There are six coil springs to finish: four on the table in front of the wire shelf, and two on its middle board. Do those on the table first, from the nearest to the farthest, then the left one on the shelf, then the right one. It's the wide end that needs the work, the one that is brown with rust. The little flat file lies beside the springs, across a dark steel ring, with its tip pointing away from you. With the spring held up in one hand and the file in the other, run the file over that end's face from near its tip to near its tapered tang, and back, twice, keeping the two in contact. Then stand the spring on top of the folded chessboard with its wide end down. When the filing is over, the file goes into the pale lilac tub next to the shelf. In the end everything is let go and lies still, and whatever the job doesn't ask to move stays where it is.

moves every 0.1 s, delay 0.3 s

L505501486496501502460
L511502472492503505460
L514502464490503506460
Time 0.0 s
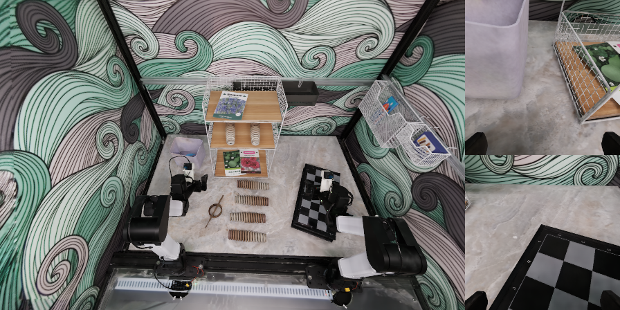C551 R597698369500536593600500500093 L453703383526542587597487478092

L514502460489504507477
L512510458486503508487
L510516459485503508500
L509518456484503509500
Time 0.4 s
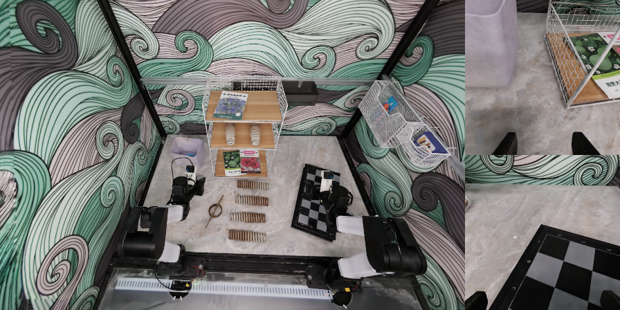C551 R597698369500536593600500500093 L457701376527546585596488475038

L508518454484504509500
L507517456485503509500
L506517454485504509500
L504519452484504509500
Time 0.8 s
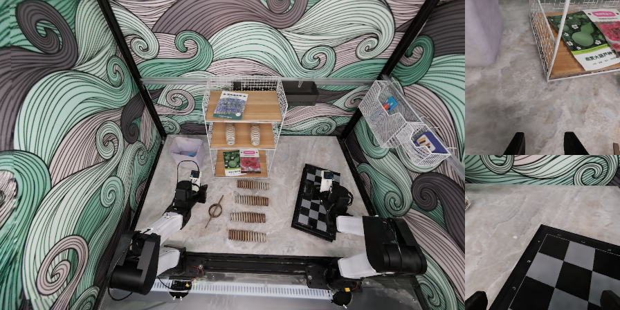C551 R597698369500536593600500500093 L462701364528555578596492472031

L502518454485503509500
L501517452485503509500
L499517451484503509500
L497515453485502508500
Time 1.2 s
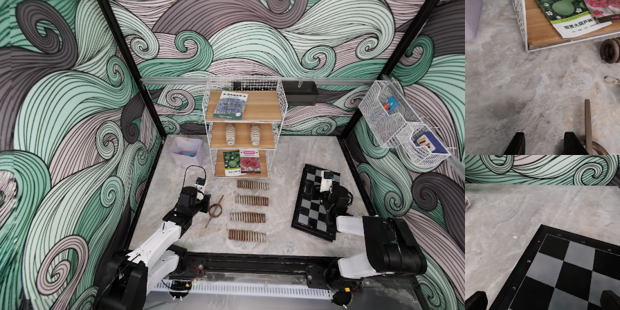C551 R597698369500536593600500500093 L466702352529564571594495466031

L494513466488500507500
L494510471490499506500
L494507475491499505500
L496502477493500504500
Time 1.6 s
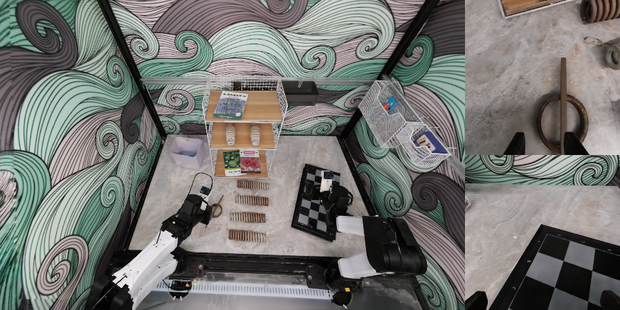C551 R597698369500536593600500500093 L468705339529573561591498459031

L497499481495500503500
L497497485496500503500
L497496488497499502500
L497495490497499502500
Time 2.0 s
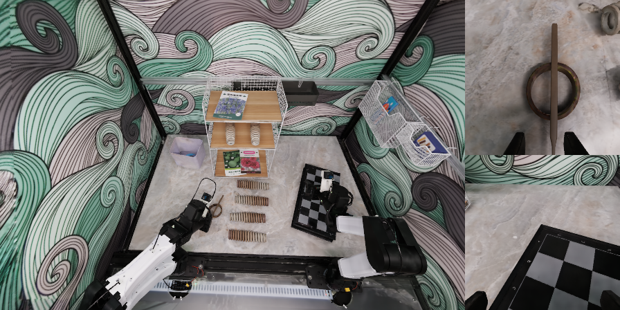C551 R597698369500536593600500500093 L468708331527580554590499457031

L498495490
L498495491498499501500
L498494492499499501500
L497494496
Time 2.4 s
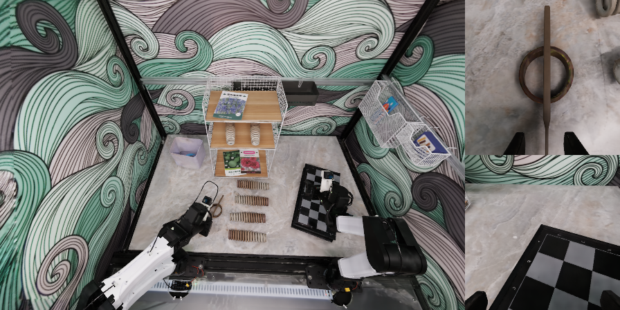C551 R597698369500536593600500500093 L468708327526582551590499456031

L498494498
L498494500
L499493501
L499493501
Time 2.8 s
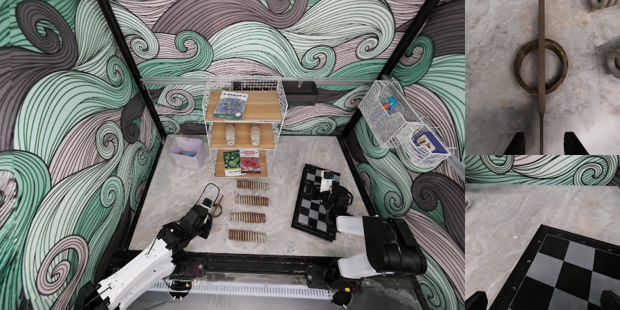C551 R597698369500536593600500500093 L468708325526583550589499455031

L499493501
L499494501
L499496501
hold
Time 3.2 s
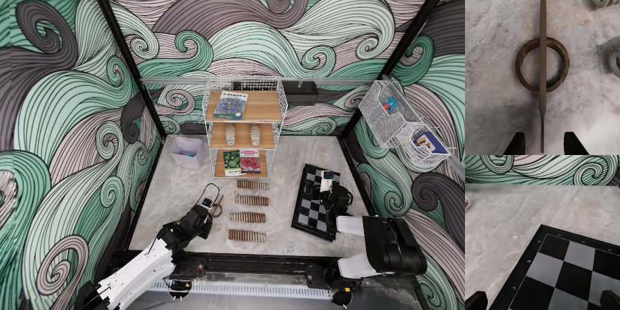C551 R597698369500536593600500500093 L468708325525583550590500456031

hold
hold
hold
L501509501
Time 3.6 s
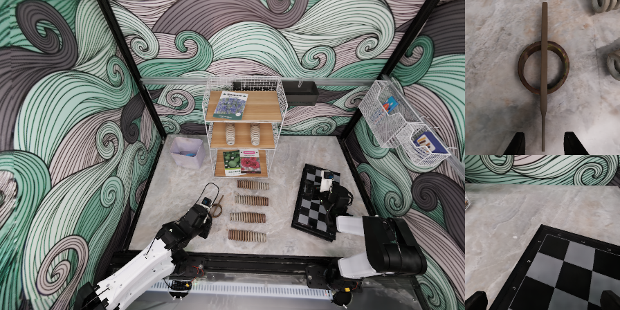C551 R597698369500536593600500500093 L468707325525583551590500456031

L501517502500501500500
L501523503
L500526501
L501522502
L503517502
L503515502
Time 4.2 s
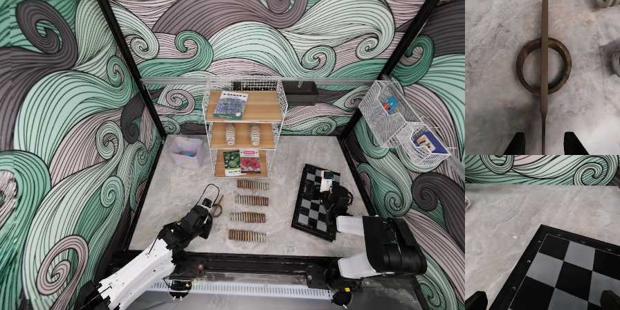C551 R597698369500536593600500500093 L467710325524583550590500457031

L502515501
L501515500
L501515499
L501513499
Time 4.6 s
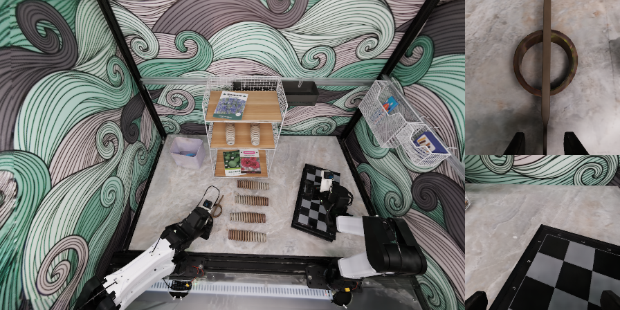C551 R597698369500536593600500500093 L468714326524583551590500457031

L501511499
L501509499
L500508498
L500508497
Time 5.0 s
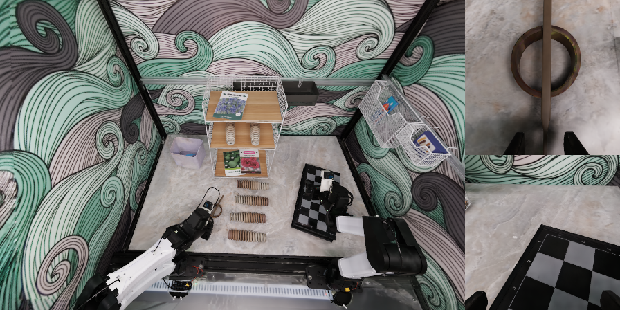C551 R597698369500536593600500500093 L468716326524582551590500457031

L499509497
L499509497
L499507497
L500504498
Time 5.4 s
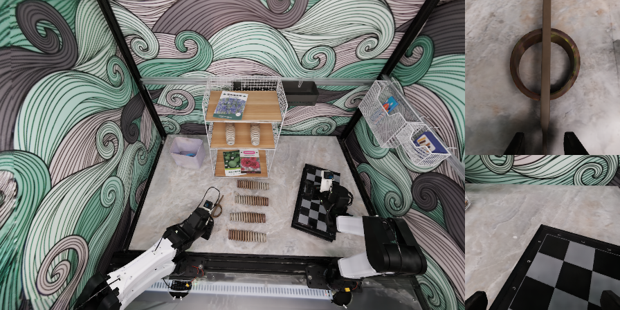C551 R597698369500536593600500500093 L468716326525582552590500457031

L501501500
hold
hold
hold
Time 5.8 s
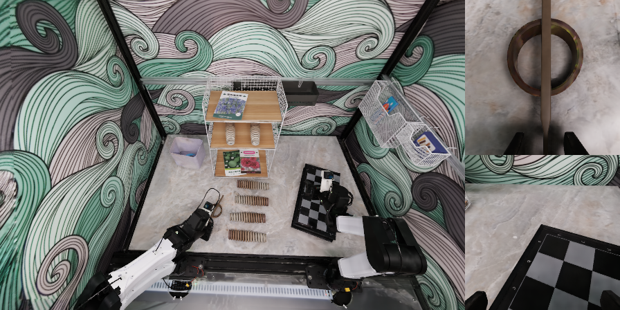C551 R597698369500536593600500500093 L468718326525583551590500456031

hold
L500500499500500500469
L500500499500500500469
L499500500500500500489
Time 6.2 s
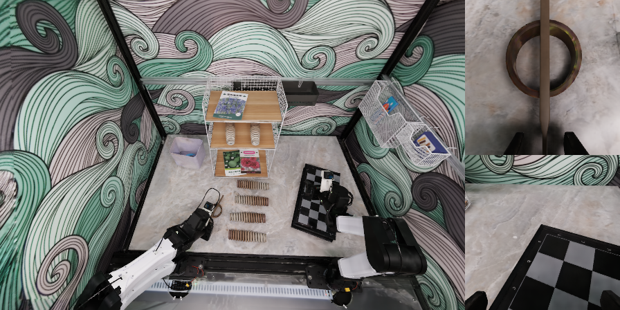C551 R597698369500536593600500500093 L468718326525582551590500456031

L500500500500500500495
L500500500500500500495
L500500499500500500495
R493484500502496496460 L503483501499501500495
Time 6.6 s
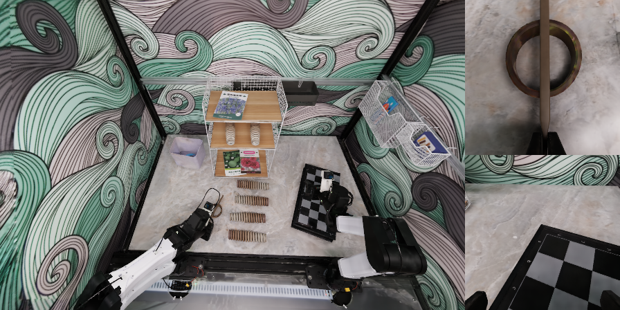C551 R597698369500536593600500500093 L468718326525583551590500456006

R486468501505492493460 L507465502499503500495
R481467501507489490461 L517456506497506501495
R477474502508487488480 L526455509497509502495
R475488502507486487490 L529464508495511504495
R481494502505489490500 L520481502495509504495
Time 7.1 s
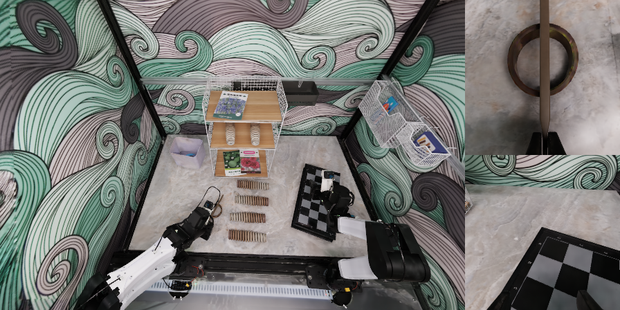C551 R596694368500533594600497502049 L469714326525583550589500455006

R480493501507489491500 L520477504496508503495
R479494499508488490500 L522471505497508502495
R475494497509487489500 L529461509497509502495
R480494498508489491500 L523469507499507501495
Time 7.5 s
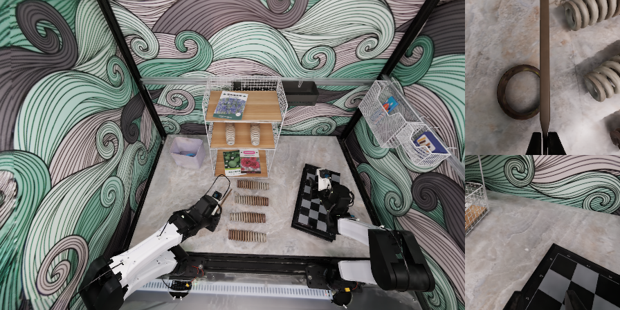C551 R591689368493529596598486511035 L476704329526586543585500448006

R479491499509489491500 L520472504498507502495
R479490499510489490500 L520473503496508503495
R475490497511487489500 L526466505496509504495
R480492497509490491500 L521472504497508502495
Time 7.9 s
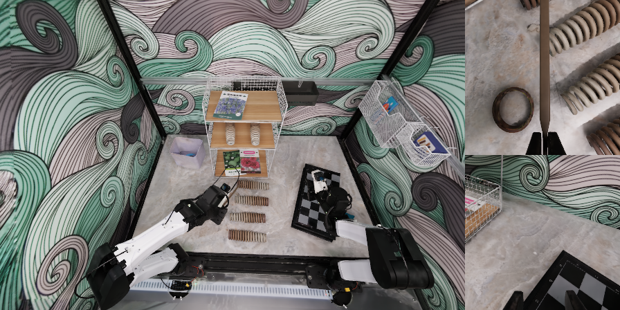C551 R586689367486524596595476520035 L484694333528587540581500441006

R480490497509490491500 L521474502497508502495
R479488497510489490500 L520475501496509504495
R475488495511487489500 L527469504496510504495
R480491496509490491500 L521475502497508503495
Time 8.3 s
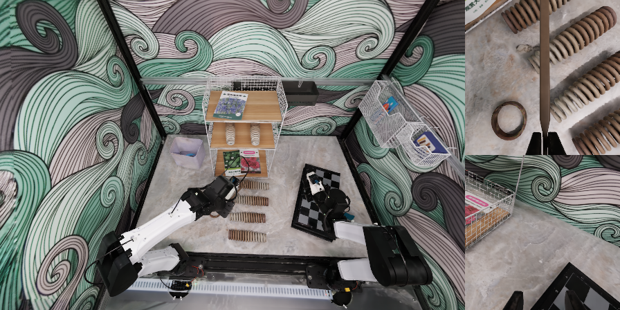C551 R582688366480520596591467525035 L491686335530588536577501436006

R478491495509489491500 L520475501497508503495
R477489495510488490500 L520476500495508504495
R475489494511487489500 L525471503496509504495
R470487492513485487500 L518480501497507502495
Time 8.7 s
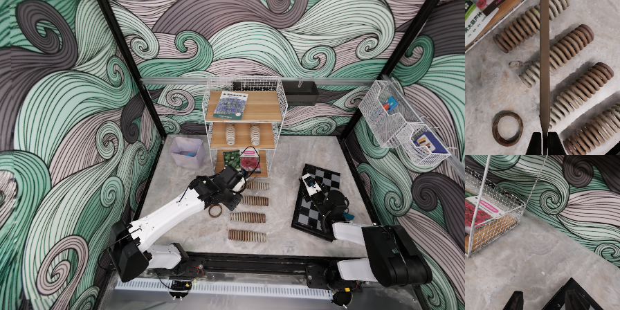C551 R577685365474515595585456530035 L499677338530590532572501430006

R467486491515484485500 L506491495497505502495
R463486489516482483500 L498500492497503503495
R463486489517482482500 L499499494498502502495
R462487488517482482500 L501498496
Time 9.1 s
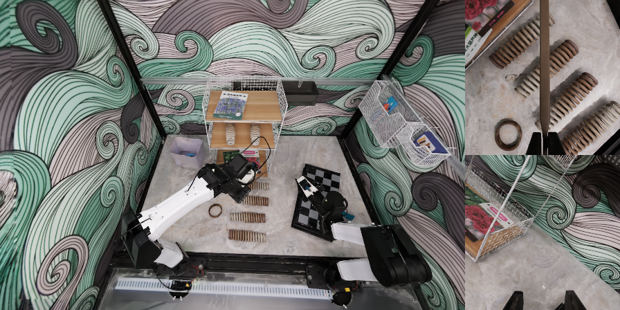C551 R570682364465509593576445534035 L506670340531591529567501426006

R462487488518482483500 L502497497
R462487488519482483500 L502497499
R463486489520482483500 L502497500
R463484489521482484500 L502499500
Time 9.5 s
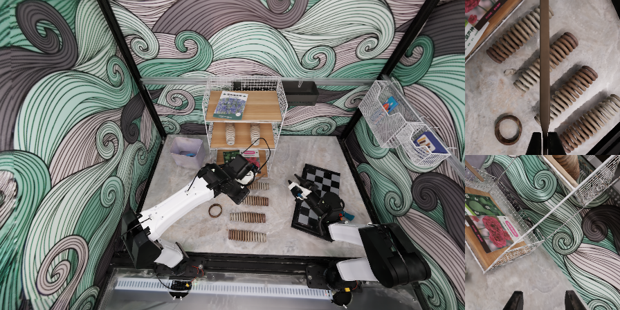C551 R560679361451504587559428537035 L505670339529592526566501425006

R463483490522482484500
R473486493517486489500
R475489493516487490500
R476490493515488491500
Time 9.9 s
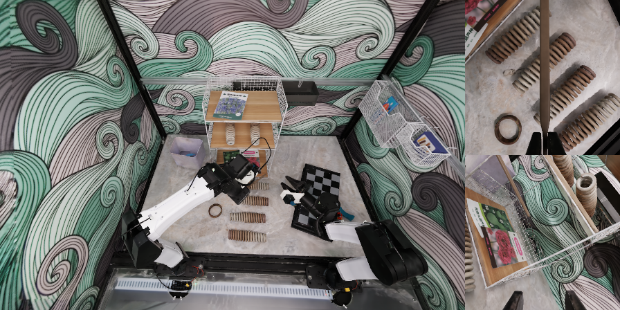C551 R550677357437501578540415534035 L506670339529592526565500424006

R475490493514488491500
R480491495511491493500
R483492496510492494500
R484495497508493495500
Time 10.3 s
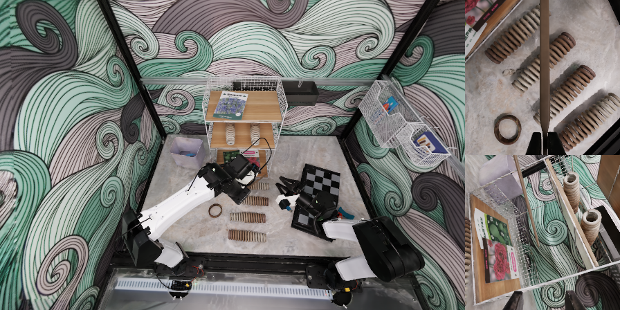C551 R544675355429499570527407526035 L506670339529592526565500424006

R484496497507492495500
R484497497507493495500
R485498497506493495500
R484499496506493495500
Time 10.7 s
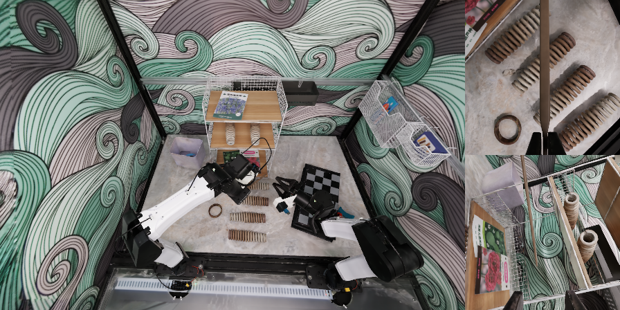C551 R540673354424497565520404519035 L506670339529592526565500424006

R487500498504494496500
R490502499502495497500
R492502500501496498500
R493503500500497498500
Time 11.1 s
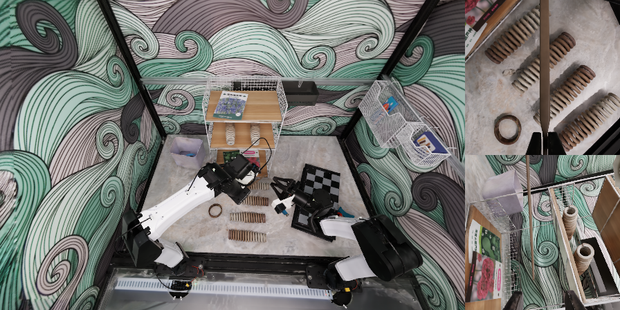C551 R537672353421496561515402513035 L506670339529592526565500424006

R494502501
R494502501
R495502501
R496502500
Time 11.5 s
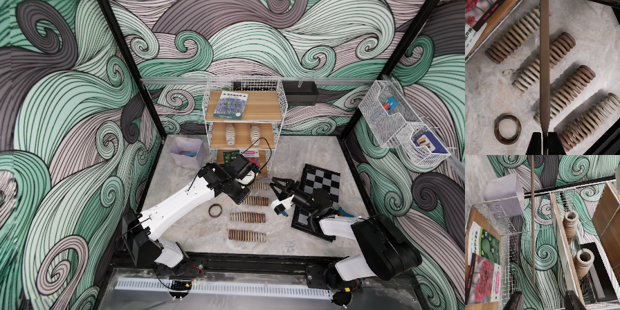C551 R536672353420496560513402512035 L506670339529592526565500424006

R498501500
R499500500
hold
hold
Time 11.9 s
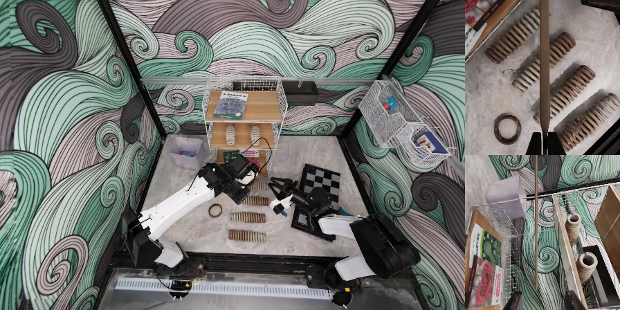C551 R535673353419497558512402513035 L506670339529592526565500424006

R491501505500499502500
R483503509
R479502511500499503500
R483497511501501504500
R491493510502503504500
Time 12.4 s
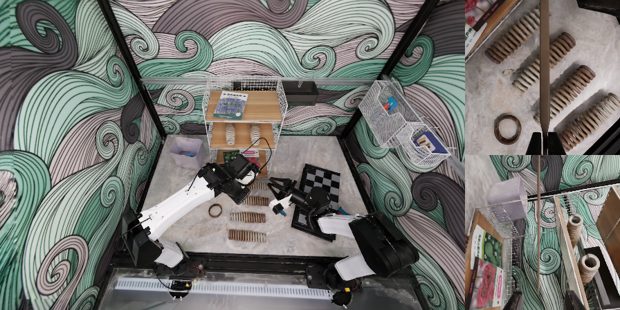C551 R533674354418498557512402514035 L506670339529592526565500424006

R494492510502503504500
R496492509501503504500
R495493509501503503500
R495493509501503503500
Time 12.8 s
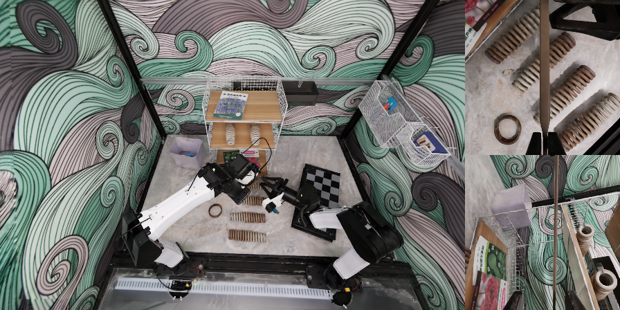C551 R526676356416498554512402515035 L506670339529592526565500424006

R495494508501503503500
R496496509500503502500
R498496507500503502500
R500496506500503502500
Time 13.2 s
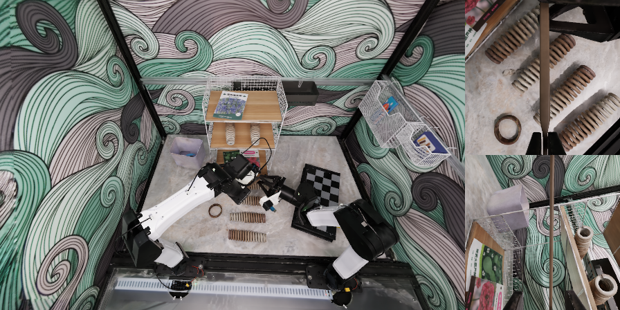C551 R524675358416497554513402514035 L506670339529592526565500424006

R502498504499503502500
R502500504499503502500
R502500504499503502500
R502499503499503502465
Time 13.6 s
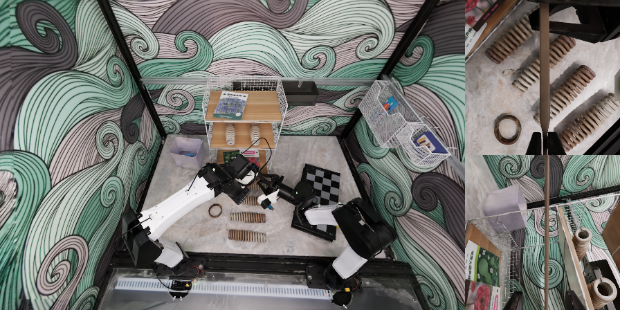C551 R523674359416496554513402513035 L506670339529592526565500424006

R502497502500502502465
R502496501500501501487
R502497501
R502497501
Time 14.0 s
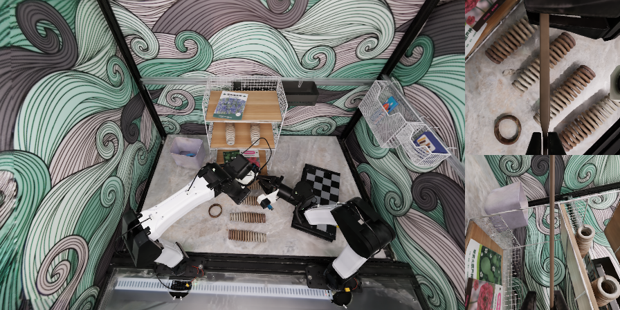C551 R523675360417497556514402514008 L506670339529592526565500424006

R502498501
R502498501
R502497501
R501498501
R501498501
R501498501
R501498500
R501498500
R501498500
hold
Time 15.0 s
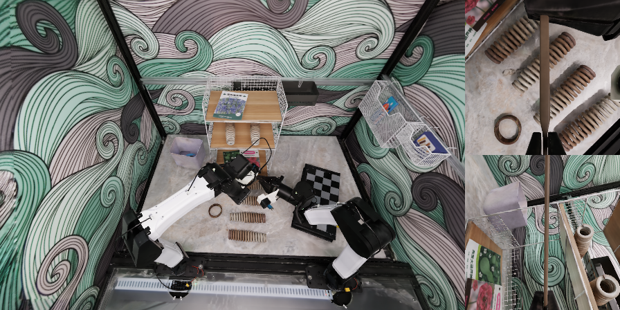C551 R523675360417496556514402515002 L506670339529592526565500424006

hold
hold
L500500500499500500539
L500500500499500500539
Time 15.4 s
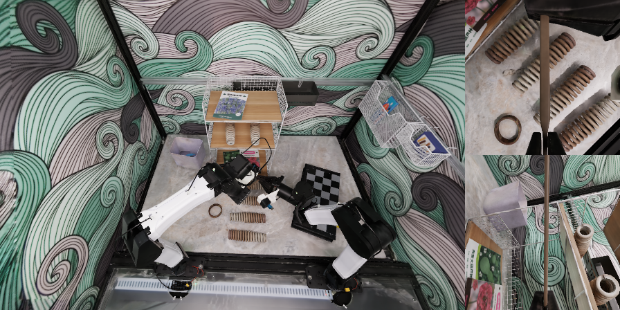C551 R523674360417496556514402515002 L506670339529592526565500424006

L499500500499500500527
L499501499
L499502498
L499502498
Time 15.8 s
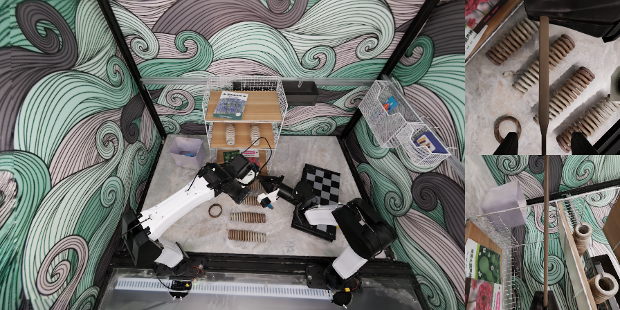C551 R523674360418496557515402515002 L506669339530592526565500424043

L498502499
L498501499497496495508
L498501498495491489508
L498500497494488484505
L497498497494485480500
L499494498494484478500
L502492499494484476500
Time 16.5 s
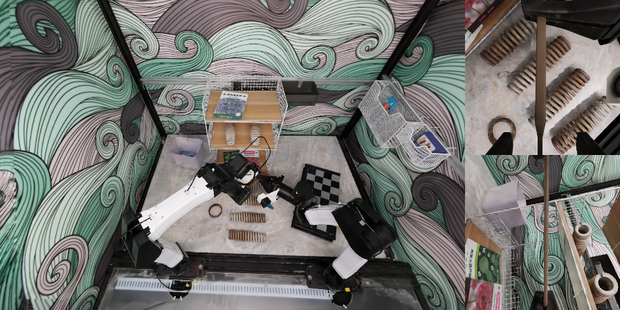C551 R523674360418496557515402515002 L506670338533591524567495426051

L503493500494484476500
L504494500494484476500
L504493500494484476500
L504492501494483476500
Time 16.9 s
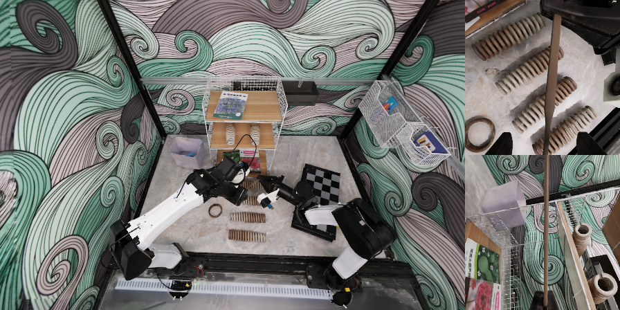C551 R523674360418496557515402514002 L505670337546585524575477438052

L503491502494483476500
L503491502494483475500
L503491503494483475500
L503491503494484475500
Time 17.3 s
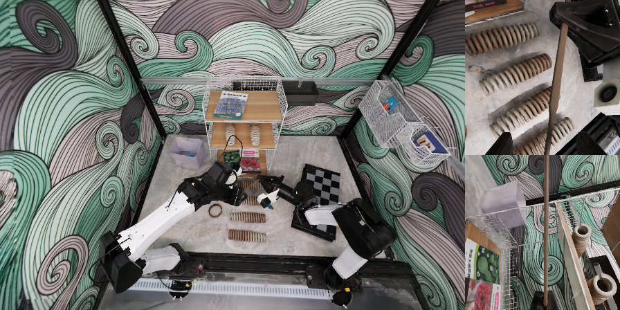C551 R523674360418496557515402514002 L505670336559576527577457453052

L503489504494484475500
L502489504494483475500
L502489504495483475500
L501489504495483475500
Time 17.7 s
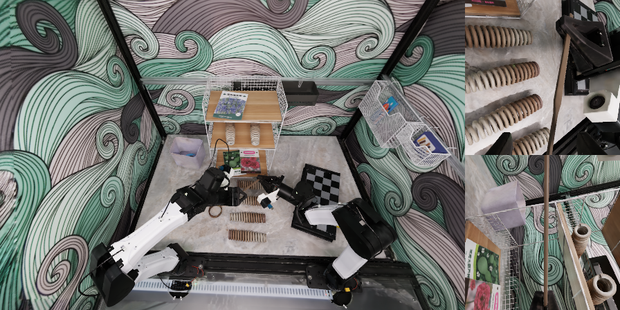C551 R523674360418496556515402514002 L505670336568565532573439470052

L501488504495483475500
L500487505495482475500
L500487506496482475500
L499488506496482475500
